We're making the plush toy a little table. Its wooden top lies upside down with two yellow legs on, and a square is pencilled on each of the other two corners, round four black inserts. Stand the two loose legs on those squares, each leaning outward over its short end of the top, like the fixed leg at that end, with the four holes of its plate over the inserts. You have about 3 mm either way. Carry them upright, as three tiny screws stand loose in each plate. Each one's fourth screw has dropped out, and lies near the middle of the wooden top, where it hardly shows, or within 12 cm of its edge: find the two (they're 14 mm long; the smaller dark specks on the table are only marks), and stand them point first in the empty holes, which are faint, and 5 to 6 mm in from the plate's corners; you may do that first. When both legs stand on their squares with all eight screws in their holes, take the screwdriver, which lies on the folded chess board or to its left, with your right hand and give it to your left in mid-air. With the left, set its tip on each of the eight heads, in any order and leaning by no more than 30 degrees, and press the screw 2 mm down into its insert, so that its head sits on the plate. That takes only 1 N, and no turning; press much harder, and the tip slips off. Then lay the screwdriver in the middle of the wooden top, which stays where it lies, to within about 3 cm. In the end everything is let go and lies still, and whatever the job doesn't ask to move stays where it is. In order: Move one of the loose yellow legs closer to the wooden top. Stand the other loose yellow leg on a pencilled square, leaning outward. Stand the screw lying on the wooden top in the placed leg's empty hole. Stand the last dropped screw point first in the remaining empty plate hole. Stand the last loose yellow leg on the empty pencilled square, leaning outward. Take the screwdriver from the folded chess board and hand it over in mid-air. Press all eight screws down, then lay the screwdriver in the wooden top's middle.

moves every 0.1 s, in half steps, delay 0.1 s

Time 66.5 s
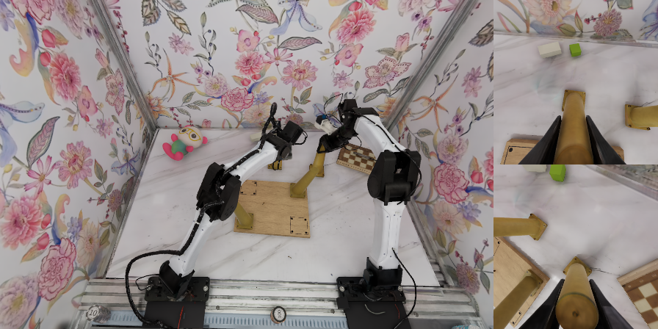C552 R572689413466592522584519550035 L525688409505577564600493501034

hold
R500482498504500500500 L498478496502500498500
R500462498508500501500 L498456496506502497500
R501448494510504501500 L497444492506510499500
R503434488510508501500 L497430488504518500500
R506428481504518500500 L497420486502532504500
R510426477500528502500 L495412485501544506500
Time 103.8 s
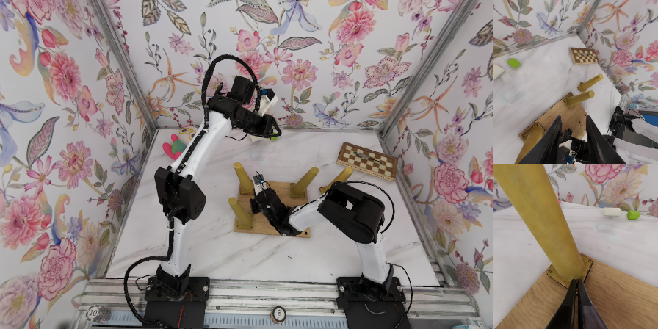C552 R502705375462542582591501542005 L519641391573564524562453437035

R502502498500502498510
R502502498500502498506
hold
hold
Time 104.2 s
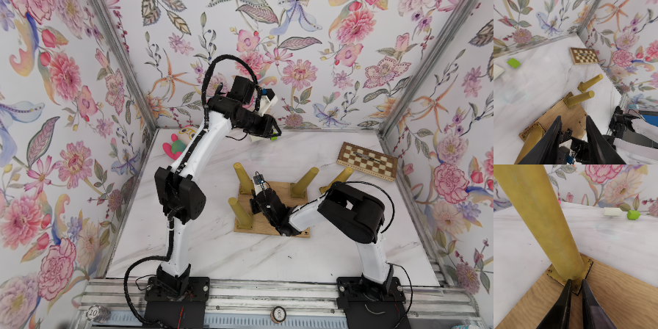C552 R502705375462543582591500542016 L519641391573564524562453437035

hold
hold
hold
hold
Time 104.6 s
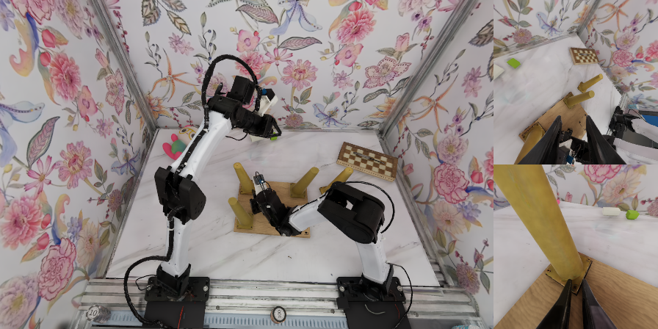C552 R503705375463543582591500541016 L519641391573564524562453437035

hold
hold
hold
R505494494498500500500
R509486487496500498500
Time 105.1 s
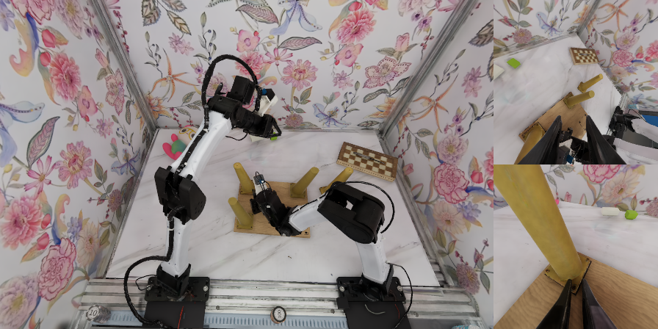C552 R503706375463543583591499541016 L519641391573564524562453437035

R517476472496500496500
R522460458496500498500
R524462444491492493500
R518470440485486488500
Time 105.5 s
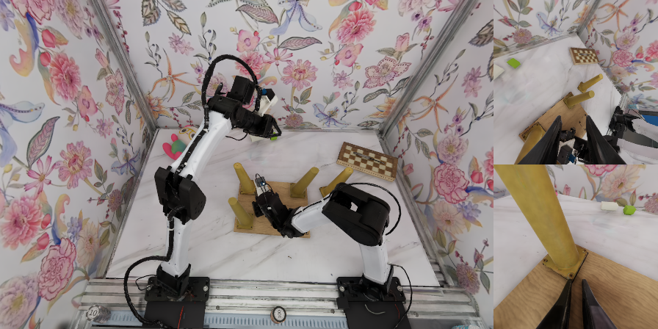C552 R506705370465548581591496541016 L519641391573564524562453437035

R523488430474480479500
R528506418467476472500
R532510407461472470506
R534512401459470470506
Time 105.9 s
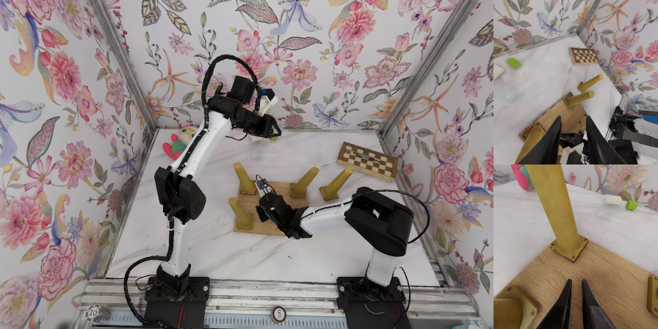C552 R510703362465560572587492549017 L519641391573564524562453437035

R536510399459470470500
R539508397459470470500
R537504397461468470500
R535496399461468470500
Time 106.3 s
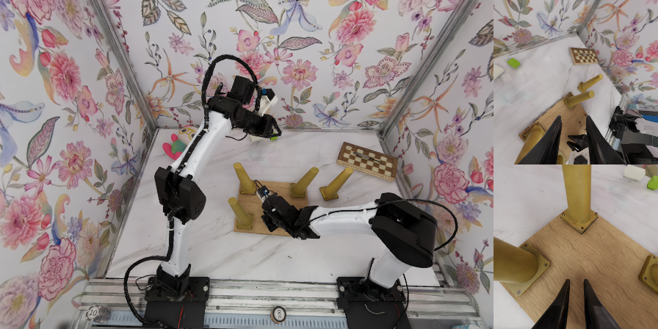C552 R515704349468577555579489560021 L519641391573564524562453437035

R530488405463470472500
R526480408462470474500
R527478410462470476500
R529480411462472476500
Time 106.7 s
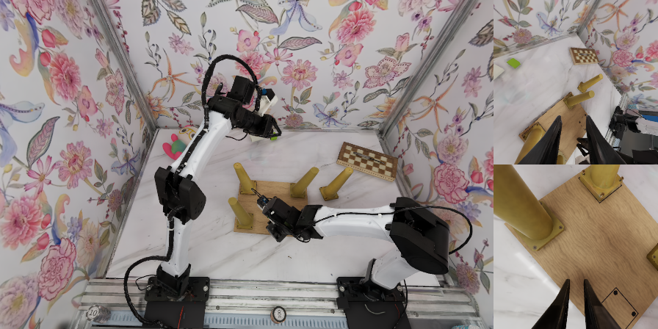C552 R519704339474588540570489570021 L519641391573564524562453437035

R531484411462472474500
R531488413464472474500
R530492419464474474500
R532498425466476476500
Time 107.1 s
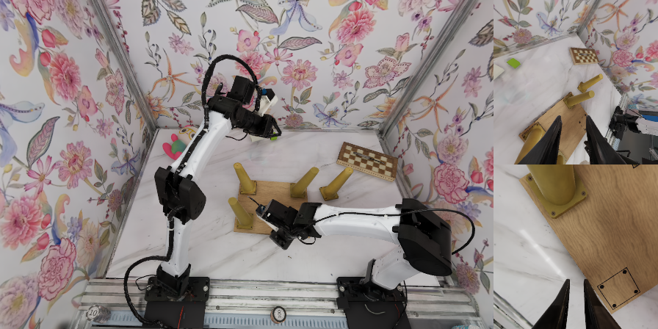C552 R523704329483596522561492579021 L519641391573564524562453437035

R526500440470480481500
R522508446474482481500
R517508453476486483500
R512506457477486486500
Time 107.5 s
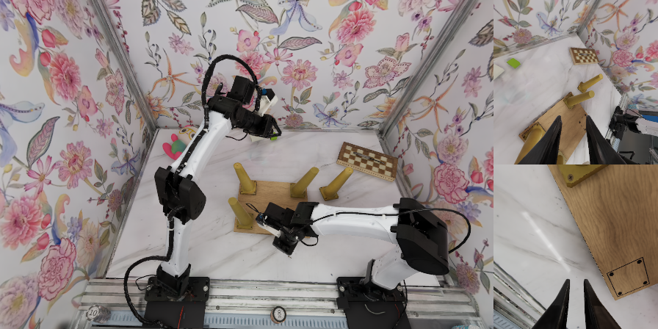C552 R526705322491599511554495584021 L519641391573564524562453437035

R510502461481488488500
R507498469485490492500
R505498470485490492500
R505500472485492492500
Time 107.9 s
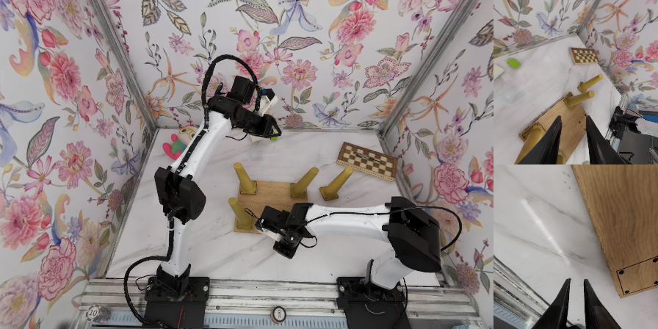C552 R527707319497600505550497586021 L519641391573564524562453437035

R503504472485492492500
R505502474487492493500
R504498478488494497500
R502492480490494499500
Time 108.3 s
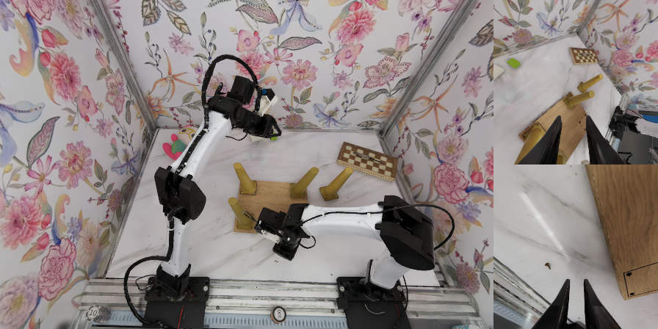C552 R528709318501600501548498588021 L519641391573564524562453437035

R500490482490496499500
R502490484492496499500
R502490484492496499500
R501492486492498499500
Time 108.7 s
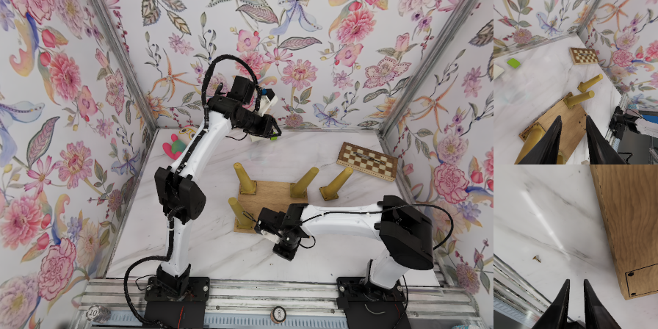C552 R528708317501600500547500588021 L519641391573564524562453437035

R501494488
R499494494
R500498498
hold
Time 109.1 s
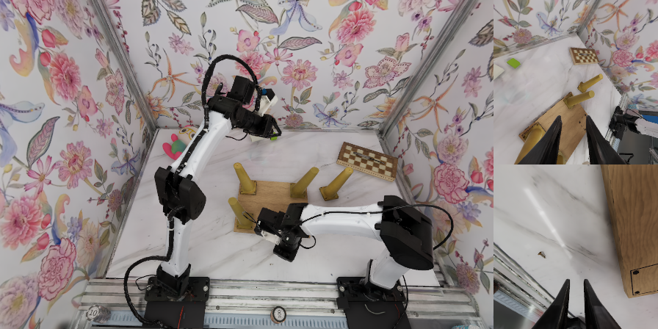C552 R528708315502600497547502588021 L519641391573564524562453437035

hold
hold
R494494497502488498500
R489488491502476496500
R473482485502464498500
